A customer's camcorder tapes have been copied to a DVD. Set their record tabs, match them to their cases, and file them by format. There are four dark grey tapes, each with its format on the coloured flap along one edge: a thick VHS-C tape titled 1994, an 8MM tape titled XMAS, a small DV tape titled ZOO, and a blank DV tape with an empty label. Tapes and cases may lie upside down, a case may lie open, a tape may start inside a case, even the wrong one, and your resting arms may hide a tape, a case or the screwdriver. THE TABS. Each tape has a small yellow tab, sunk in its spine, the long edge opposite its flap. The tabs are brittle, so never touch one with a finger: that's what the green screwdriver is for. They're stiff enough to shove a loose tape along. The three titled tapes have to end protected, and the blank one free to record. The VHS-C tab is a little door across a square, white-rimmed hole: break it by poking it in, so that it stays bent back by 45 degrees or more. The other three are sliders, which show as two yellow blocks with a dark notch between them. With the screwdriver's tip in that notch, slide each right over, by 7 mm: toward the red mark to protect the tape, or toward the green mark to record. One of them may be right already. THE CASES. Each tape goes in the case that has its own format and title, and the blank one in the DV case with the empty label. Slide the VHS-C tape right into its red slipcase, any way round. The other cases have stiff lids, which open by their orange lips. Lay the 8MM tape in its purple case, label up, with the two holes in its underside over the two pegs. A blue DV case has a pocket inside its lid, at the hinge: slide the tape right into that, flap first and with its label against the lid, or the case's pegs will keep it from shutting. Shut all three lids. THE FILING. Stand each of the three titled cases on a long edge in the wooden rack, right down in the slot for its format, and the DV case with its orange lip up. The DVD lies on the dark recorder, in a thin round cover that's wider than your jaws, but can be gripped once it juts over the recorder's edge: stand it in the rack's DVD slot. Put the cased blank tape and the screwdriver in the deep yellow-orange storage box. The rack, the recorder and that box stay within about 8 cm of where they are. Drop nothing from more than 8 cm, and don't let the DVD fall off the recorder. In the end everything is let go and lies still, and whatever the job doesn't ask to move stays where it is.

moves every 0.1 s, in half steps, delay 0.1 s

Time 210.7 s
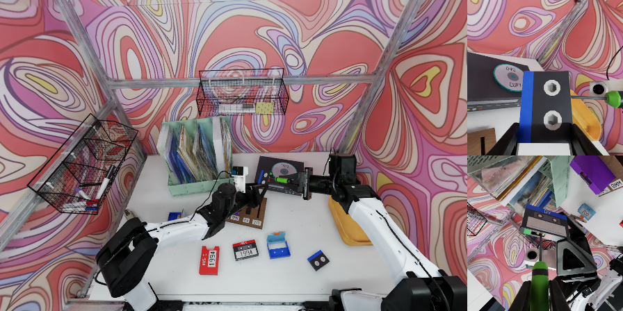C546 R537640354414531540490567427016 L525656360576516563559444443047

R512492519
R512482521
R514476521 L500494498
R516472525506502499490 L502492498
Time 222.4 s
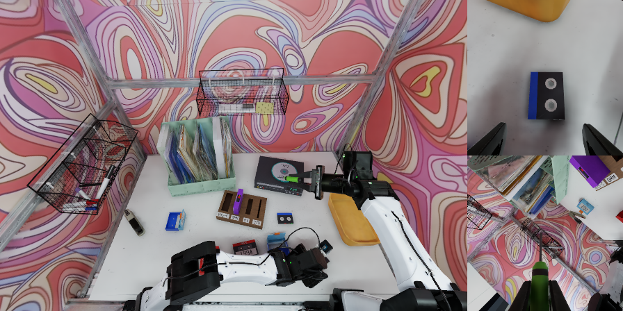C546 R543634350413531539490567426015 L567700305561572533546501411073

L532542517500500498500
L530568519
L518582517499500506500
L513576513499502506500
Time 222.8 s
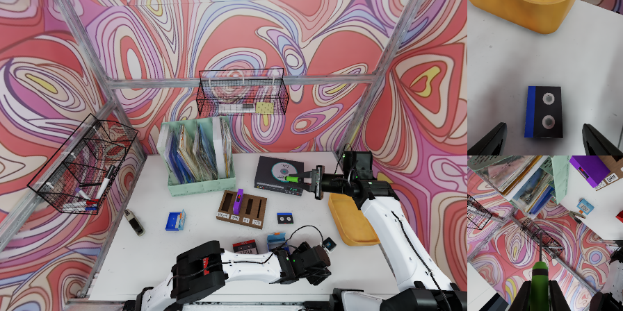C546 R543634350413531539490567426015 L571701307563570533547500412073

L511550509
L511530507
L508522505
L504526504
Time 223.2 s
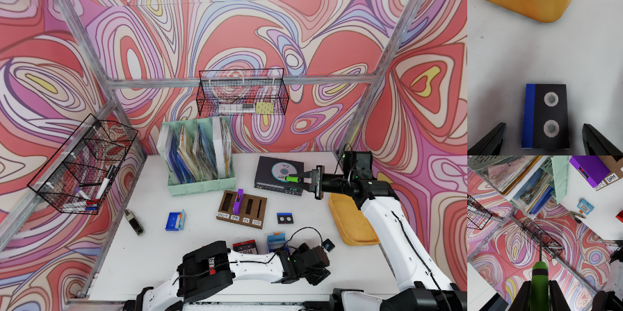C546 R543634350413531539490567426015 L572705308563571533547499412073

L502530504
L500530504
L500530504
L498522502
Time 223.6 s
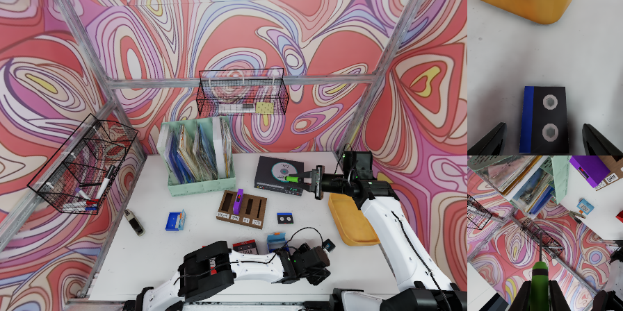C546 R543634350413531539490567426015 L573707308563571532546499411073

L500508502
hold
L502494500
L502496500
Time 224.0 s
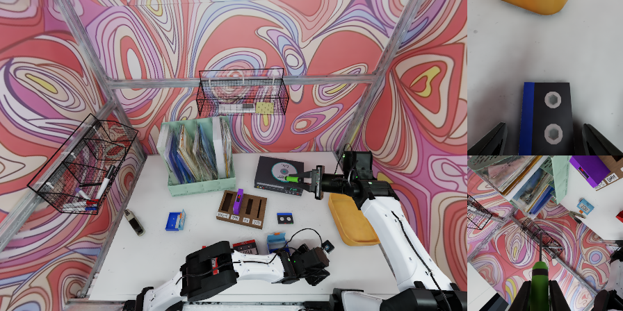C546 R543634350413531539490567426015 L573709308562571532546500411073

hold
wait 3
L498500500500500500460
L498500500500500500460
L498500500500500500460
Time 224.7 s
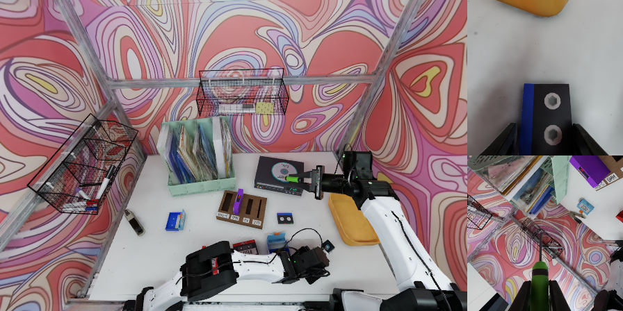C546 R543634350413531539490567426015 L573709308562571532546500411047

L498500500500498500460
L498498500500498500460
L498500500500500500460
hold
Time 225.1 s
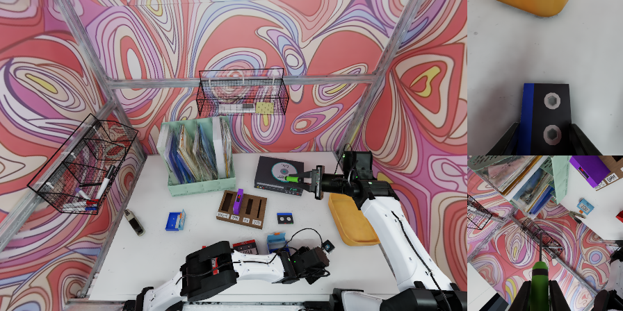C546 R543634350413531539490567426015 L573709308562571532546500411047

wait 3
L500484500
L500468498
L495446508498496496490
L489424517493492493490
L475402540486480481490
L465386561481468470490
L443382579474458460490
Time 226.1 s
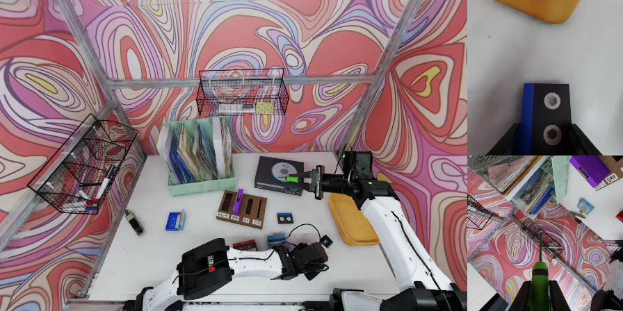C546 R543634350413531539490567426016 L569701313563570534552495415047

L433384586468452453490
R506510505484502501490 L425390589465448447490
R513520511468504503490 L425392587463446441490
R522538518444506507490 L425398589462444437490
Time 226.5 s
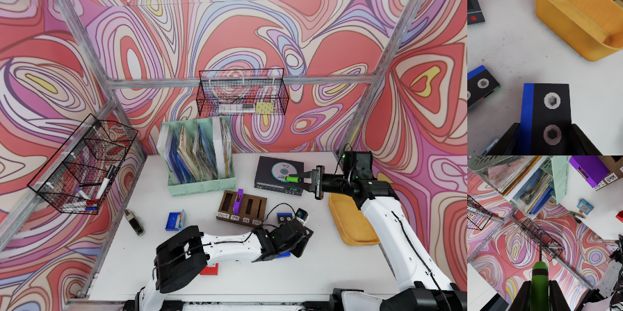C546 R544634350414532539490565425015 L558690327565564541568475431047

R524552522427508510490 L426402593460442435490
R526570518415508513490 L426410595462442435490
R523578508409508516490 L422416595462442435490
R518570500419506515490 L432426574469452440490
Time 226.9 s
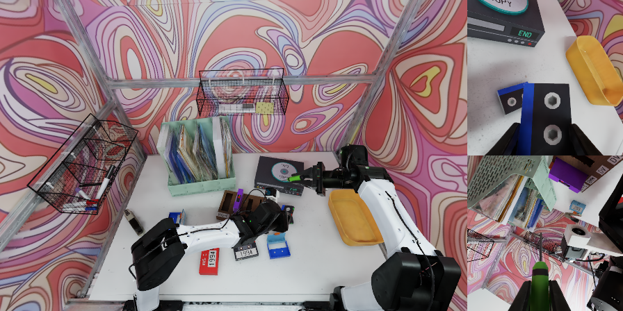C546 R549643356415540532484538409015 L544680343566555552575446462047

R513556493429504514490 L445434557473460448490
R505528488453502512490 L472448527483476461490
R499508486471500511490 L493460507492488475490
R495496486483498508490 L502470496496496482490
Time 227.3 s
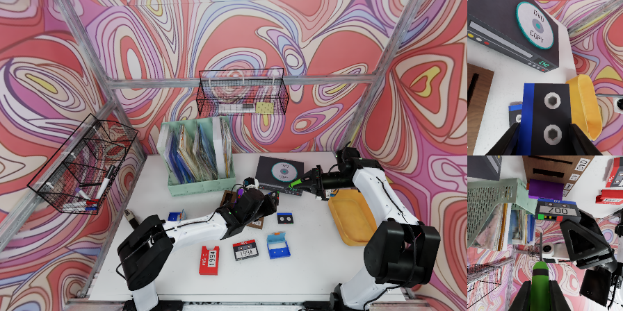C546 R552652357414545523479510403016 L535674354564549560568428486047

R495494490487498507490 L503474494499500488490
R495494492491498507490 L503474494499502490490
R495498494491498507490 L503474494501502492490
R496500496492500505490 L501476494501502494490
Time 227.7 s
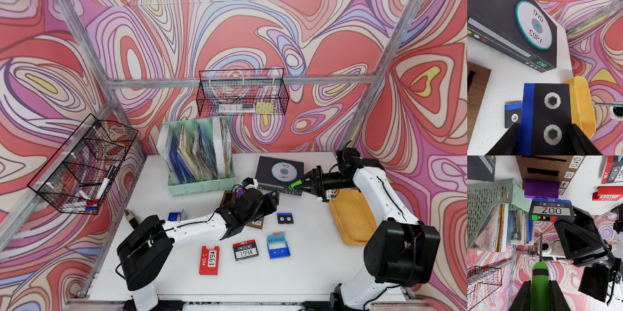C546 R551651356413545521480505402015 L535673353565547559565425488047

R498500498494500505490 L500482496
L502490498
L500502498
L500506498
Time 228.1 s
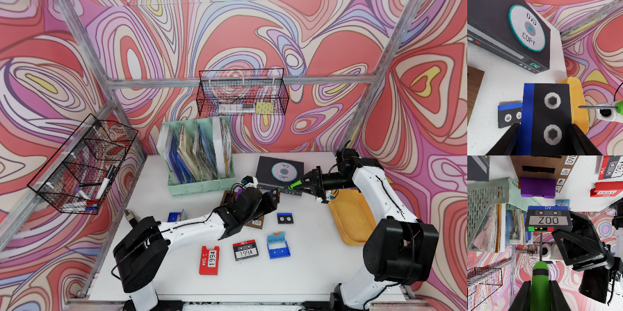C546 R551652356412543519480503402016 L535670353567545559563424487047

L500506498
L500504500
L500504500
L500504500
L500504500
L500504500
L500504500
L500504500
L500504500
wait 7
R494502501
R488504503
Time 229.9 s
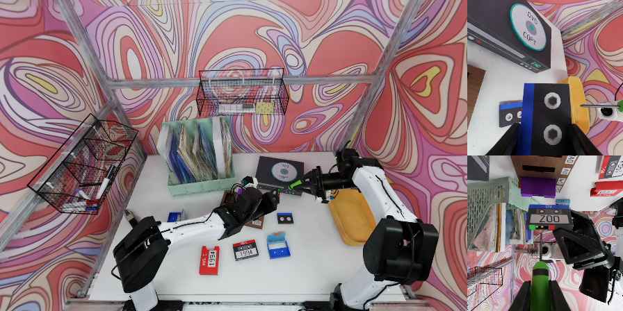C546 R551651356412543520480503402016 L535670353567545559563424487047

R484506503
R486506501
R484510497
R483514493
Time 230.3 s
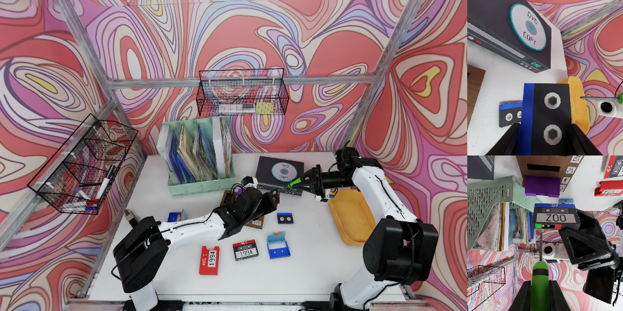C546 R551651358412543522478504403015 L535670353567545559563424487047

R485516491
R487512491
R489508491
R489506489
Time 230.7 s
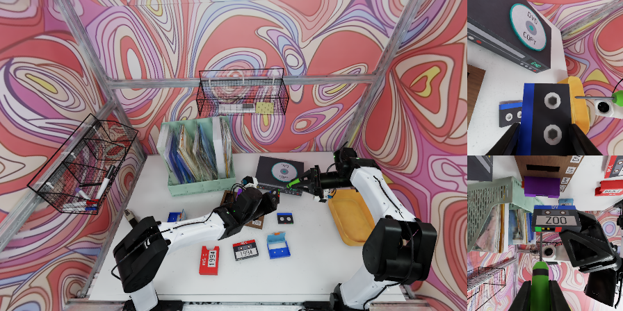C546 R550652358412543521478503403015 L535670353567545559563424487047

R491508489
R491508487
R493504489
R495500492
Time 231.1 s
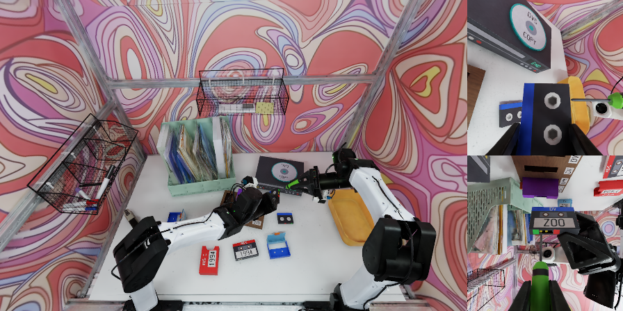C546 R549654357412543520479501402015 L535670353567545559564424487047

R498496496
hold
hold
hold
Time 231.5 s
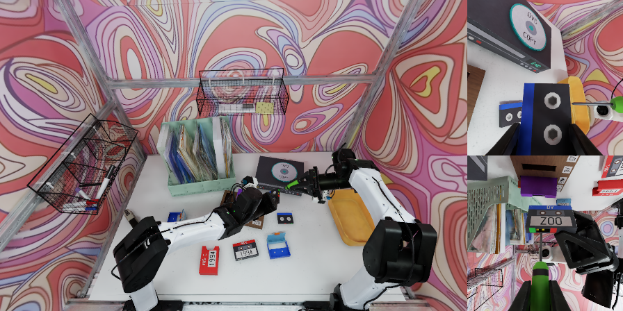C546 R549653357412543520479502402015 L535670353567545559564424487047

hold
hold
hold
hold
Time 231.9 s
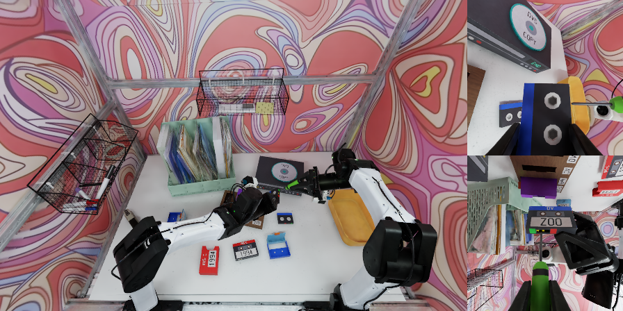C546 R549653357412543520479502402016 L535670353567546559564424487047

R498504500
R496506502
R496508502
R494506505
R496506504
R496504502
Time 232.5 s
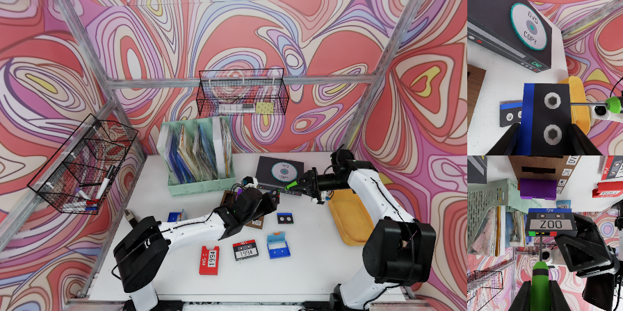C546 R548654357412544520479502402016 L535670353566546559564424487047

hold
hold
R499498494
R497498488
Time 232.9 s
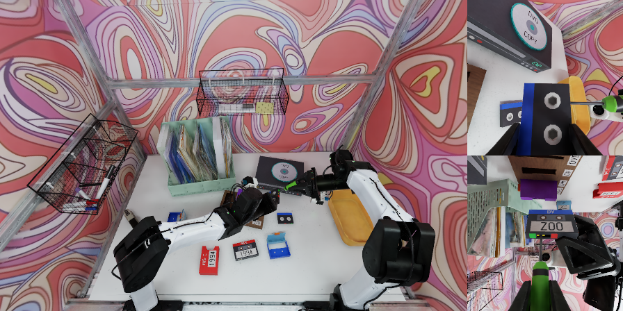C546 R548655357412544520479502402016 L535670353566546559564424487047

R496498482
R496498478
R494498474
R494498472
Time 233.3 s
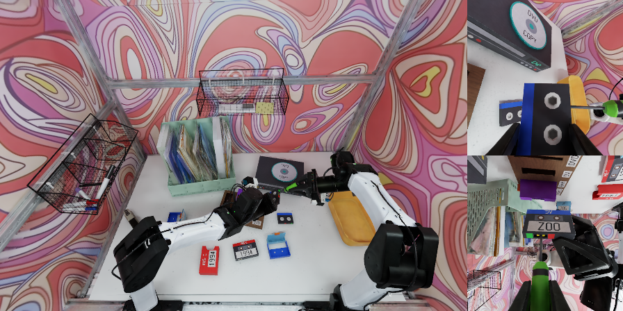C546 R547655355413544521479504402016 L535670353567546559564424487047

R494498476
R492498477494498505490 L498498504
R490498481493498507490 L497496506
R490498481491498507490 L497496506
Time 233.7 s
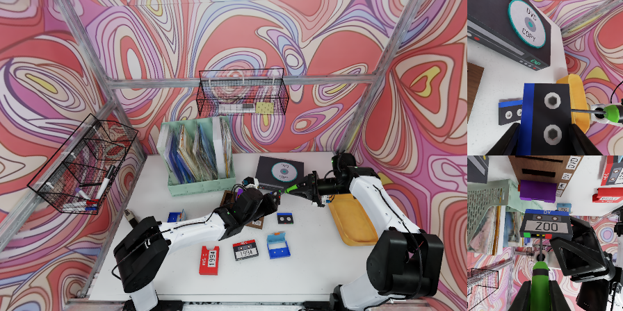C546 R548655354413545523478508403016 L535671352567546558564424486047

R490498481491498507490 L497496506
R490498481491498507490 L497496506
R495496488489498507490 L497496506
R500494496489500507490 L497496506
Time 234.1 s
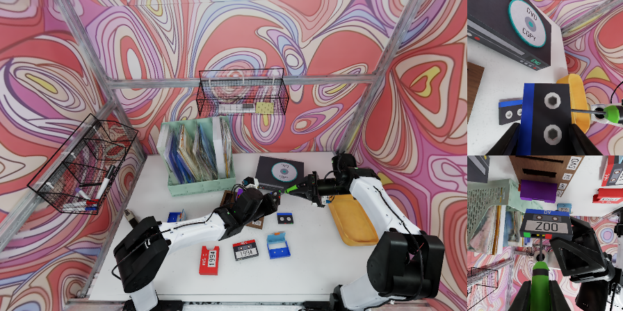C546 R548655354414544523478509403016 L535671352567546558564424486047

R504488504489500507490 L497496506
R509484509489500507490 L497496506
R517474509489500507490 L496498504
R525468506493500507490
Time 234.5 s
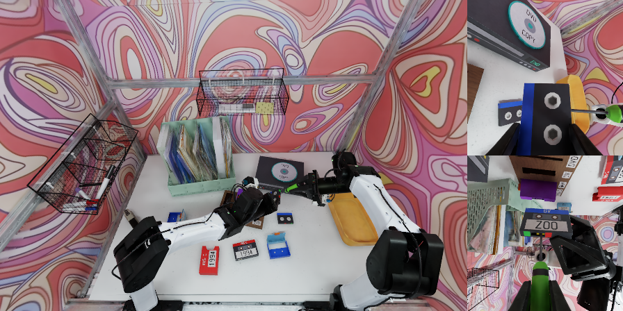C546 R548654354413545522478506403016 L535670353567546559564424487047

R520474504494498505490
R516486505 L507502489
R508496505 L509502487
R507500507 L509504487
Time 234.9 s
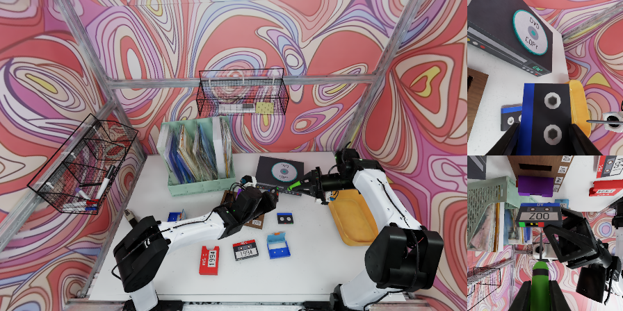C546 R549650353413545520479502402016 L534670354565545561564424488047

R507498511 L509504487
R509498513 L505504492
R507498513 L503504494
R505496510 L502502496
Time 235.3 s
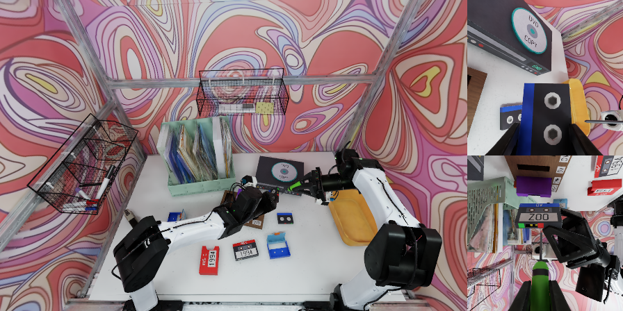C546 R550651354412544519479502402016 L534670354566545560564424487047

R502496504 L502502496
R500496502
hold
hold
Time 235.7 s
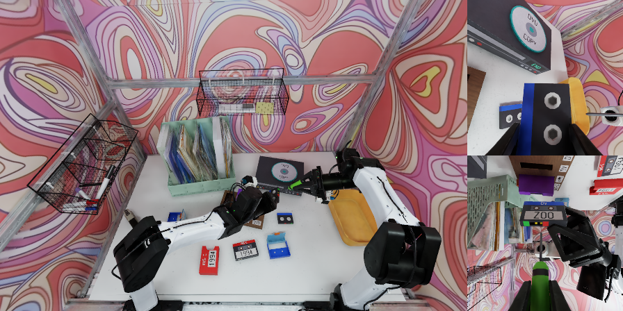C546 R550650355412543520479503402016 L535670353567545559563424487047

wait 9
R508494499 L469504513503494508490
R514486497 L440504525508490517490
R520480496 L397506537511486531490
R519480492 L358500549516482543490
R511488489 L336492548518482549490
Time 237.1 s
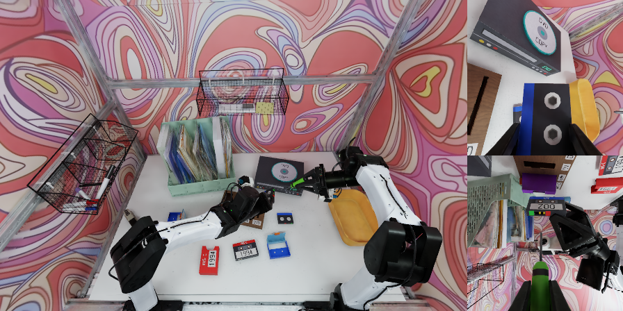C546 R553647355412543521478503402015 L527672356561550562570429488047

R503496488 L331494541517484555490
R499500490 L334522525513488559490
R499502494 L337548514507488562490
R500500496 L344580502503490562490
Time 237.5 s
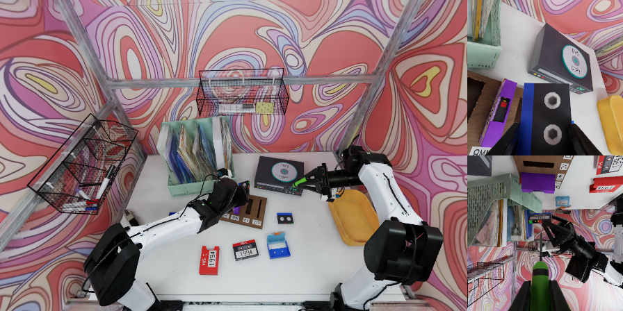C546 R554646354412544520479503402015 L500672363540557572586450492047

L353594497501492558490
L359596490501494554490
L362590488502496550490
L368576483504496546490
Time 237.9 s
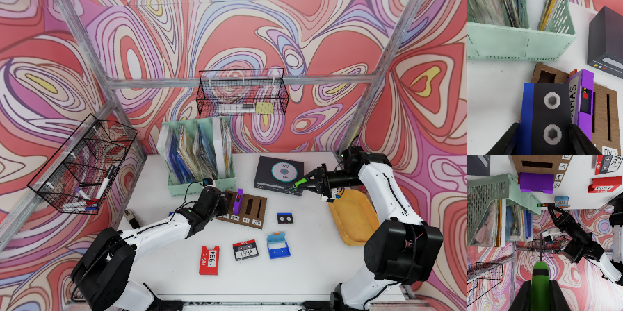C546 R553646354412544520479503402016 L480688361521568570596473497047

L374566481506498544490
L398550483505498538490
L419540487507500530490
L452532498508500519490
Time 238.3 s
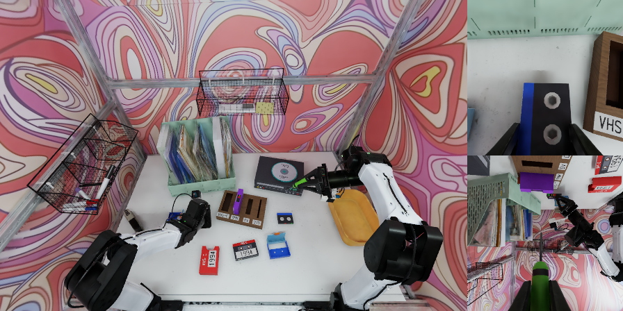C546 R554646354412543520479503402016 L462702356505574568600493499047

L470532503509500511490
L485530507509500507490
L486532505506500505490
L486518505505498506490
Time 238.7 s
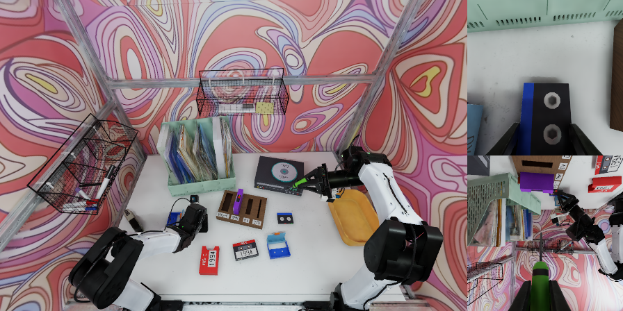C546 R554646354412543520479503402015 L458708355503573569600498498047

L488506505504498504490
L486506501
L486506501
L486508499
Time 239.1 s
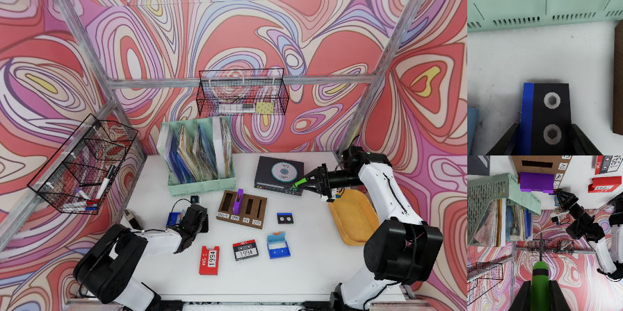C546 R554646354412543520479503402016 L459708356503571570600498498047

L484508497501498506490
L486508497
L490506497
L494504499
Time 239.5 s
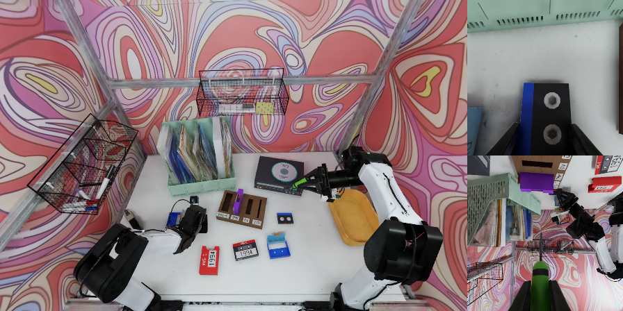C546 R554646354412543520479503402015 L457709356502571571600499498047

L496504498
L498504498
L498502498
L500504496
